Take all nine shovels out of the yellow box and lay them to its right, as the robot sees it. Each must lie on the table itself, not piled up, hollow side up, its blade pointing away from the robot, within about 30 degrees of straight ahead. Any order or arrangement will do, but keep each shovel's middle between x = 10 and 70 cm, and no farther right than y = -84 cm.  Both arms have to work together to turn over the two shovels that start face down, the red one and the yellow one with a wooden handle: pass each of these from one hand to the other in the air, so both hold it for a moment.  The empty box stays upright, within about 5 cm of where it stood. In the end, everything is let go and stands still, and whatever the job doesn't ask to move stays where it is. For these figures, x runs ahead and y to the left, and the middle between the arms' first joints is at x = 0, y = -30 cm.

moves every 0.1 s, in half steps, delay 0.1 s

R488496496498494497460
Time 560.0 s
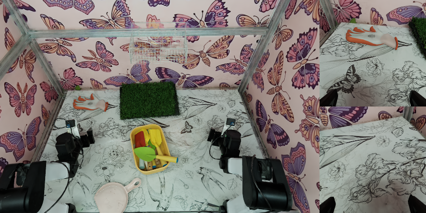C551 R580704375513545589598506483090 L404697372489535593599495513091

R477492491494488494460
R455482482489474488461
R430470474486460483480
R404466468480444477490
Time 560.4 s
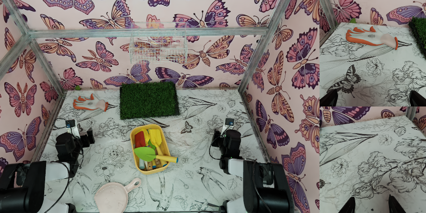C551 R577703373509547588599503488037 L404697372489535593599495513091

R390466460474436472500
R382468456469430468500
R378474447465428466500
R381480440462428465500
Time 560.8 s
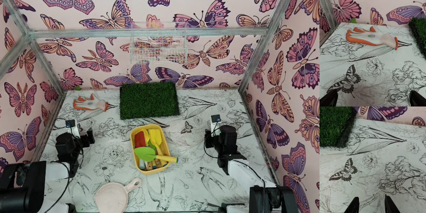C551 R558693369487555583597488523032 L404697372489535593599495513091

R384484433460428464500
R393484432461430463500
R397484432462432465500
R409496435465438468500
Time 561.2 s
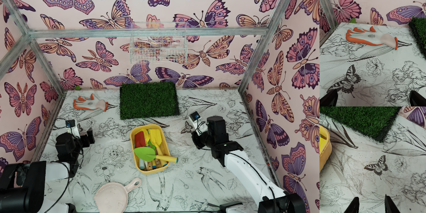C551 R540686364472567569582479554032 L404697372489535593599495513091

R420506438466442470500
R439512444471452474500
R449510452475458476500
R450506457478462481500
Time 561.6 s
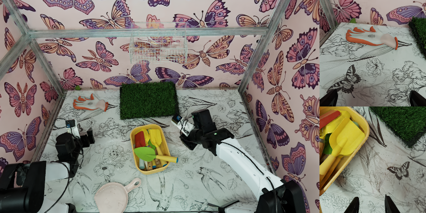C551 R527685358466579550561478576032 L404697372489535593599495513091

R446504459482466483500
R431508454482462483500
R422512451481460482500
R427516455481464482500
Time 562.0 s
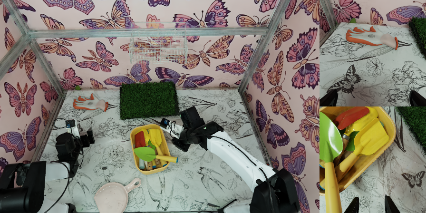C551 R516686352464586537544480588032 L404697372489535593599495513091

R440518460483468482500
R463516469488478486500
R476512478491482489500
R490506485493490493500
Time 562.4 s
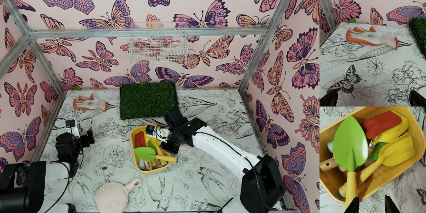C551 R506689347465590525528484595032 L404697372489535593599495513091

R494500492496492493500
R496498491497494495500
R497498492498496497500
R497498492
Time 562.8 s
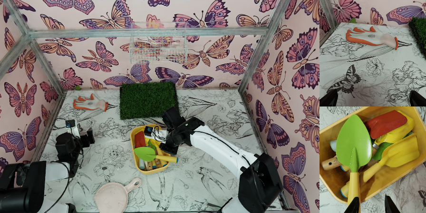C551 R505690347466591523526485595032 L404697372489535593599495513091

R498498494
R497498495
hold
hold
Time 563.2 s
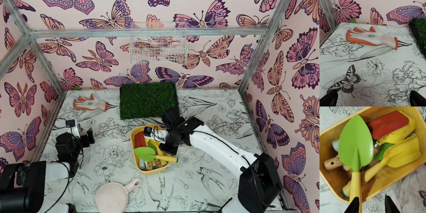C551 R504689346467592522525486596032 L404697372489535593599495513091

hold
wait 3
R496514493
R491528487500498500500
R486550478
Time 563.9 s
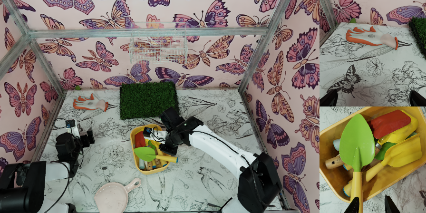C551 R504690345467592522524486596032 L404697372489535593599495513091

R486566471498498501500
R484562479
R483552489
R481544503503504505500
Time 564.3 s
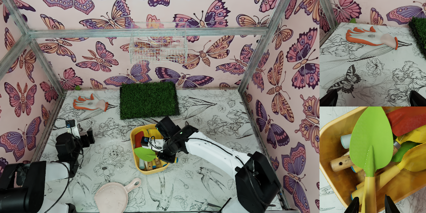C551 R502699340468593519520487597032 L404697372489535593599495513091

R482546509503506505500
R485542510502506503500
R488538511502506503500
R492524506
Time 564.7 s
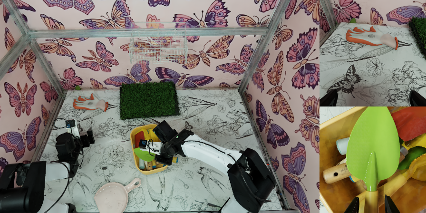C551 R499705341467592520520486597032 L404697372489535593599495513091

R497516502
R500510500
R502510499
R503512498
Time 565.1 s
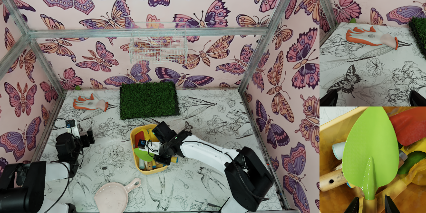C551 R498706342466592522521485597032 L404697372489535593599495513091

R505510497
R503506498
hold
hold
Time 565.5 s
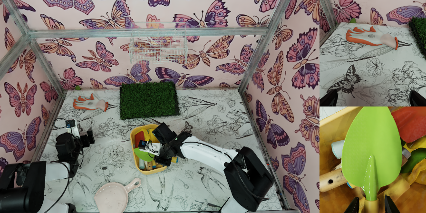C551 R499707342467592521522486596032 L404697372489535593599495513091

hold
hold
hold
R502500499500500500468
R502500499500500500468
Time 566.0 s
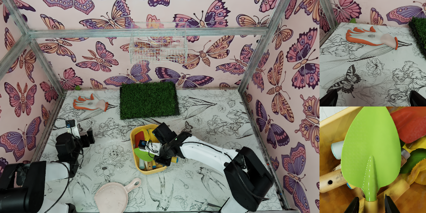C551 R499707342466592522523486596025 L404697372489535593599495513091

R500500500500500500482
R502500499499500498483
R502500499500498500483
hold
R502482499
R502466499
R500432500
R500402500
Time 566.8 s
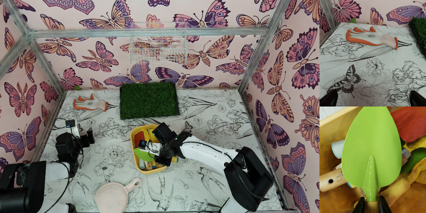C551 R499707341467592520522487597018 L404697372489535593599495513091

R507386514
R522388519505500504490
R559420538504514502490
R588446557501528502490
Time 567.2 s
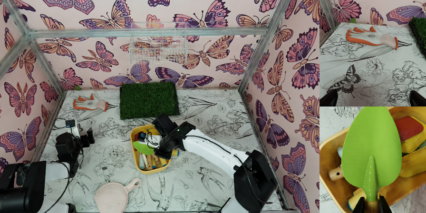C551 R500693344467592523524485596018 L404697372489535593599495513091

R613470576502538503490
R617478590506540506490
R620482598512540507490
R618486602513538508490
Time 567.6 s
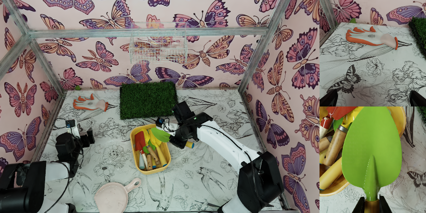C551 R520691357475592529546485588018 L404697372489535593599495513091

R615492604514536507490
R613498610512536507490
R611500616513536506490
R611492623516536506490
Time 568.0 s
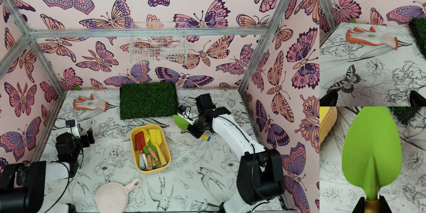C551 R543694371483592536566484573018 L404697372489535593599495513091

R613488624519536507490
R616488624519538507490
R619490625518540505490
R621490624518542505490
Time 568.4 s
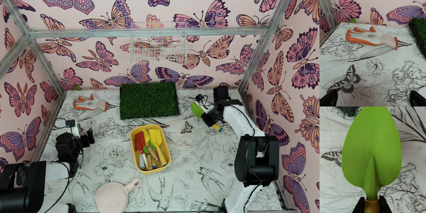C551 R564696388491590542581482556018 L404697372489535593599495513091

R625492623517544503490
R630492620516546502490
R633496618514548503490
R633500613514550503490
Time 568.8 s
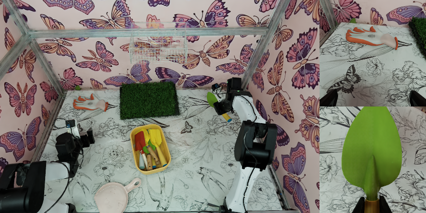C551 R587698409501587549593481532018 L404697372489535593599495513091

R622514597509548503490
R610528583505546504490
R581548557498532504490
R558564536492520503490
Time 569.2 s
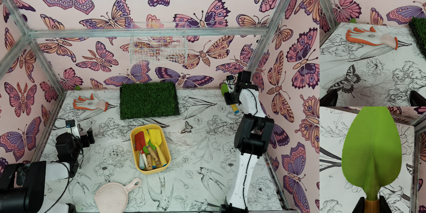C551 R605703424512585551598481510018 L404697372489535593599495513091

R532570512489510502490
R517568503491506504490
R511554502496504501490
R511542505
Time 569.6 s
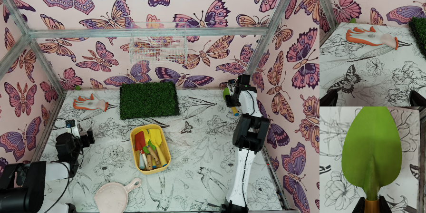C551 R607714424512589545598483508018 L404697372489535593599495513091

R510538508
R511534509
R512520514506502498490
R513510516506502498490
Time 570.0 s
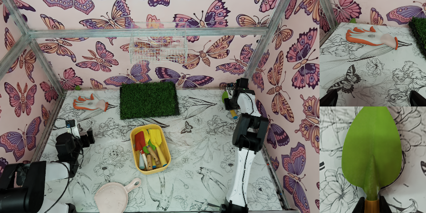C551 R607719423511589543598484508018 L404697372489535593599495513091

R512506514
R511506512
R511504512
R512504511
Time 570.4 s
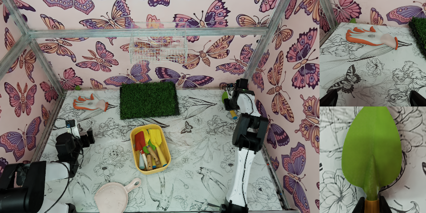C551 R607720424512589544598483508018 L404697372489535593599495513091

R511502509
R510496508
R506494506
R503494505
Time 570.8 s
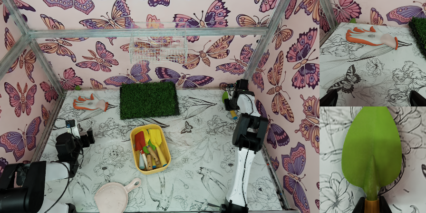C551 R609721425512589545598483507018 L404697372489535593599495513091

R502494503
R499496503
hold
hold
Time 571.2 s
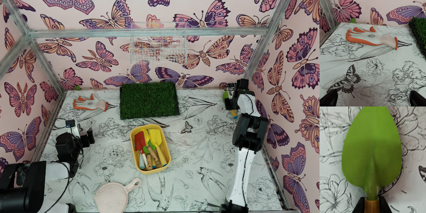C551 R609720425512588545598483507018 L404697372489535593599495513091

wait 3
R499502498498500501514
R499502498498500501511
R498502497498500501509
R498506494
R497508492
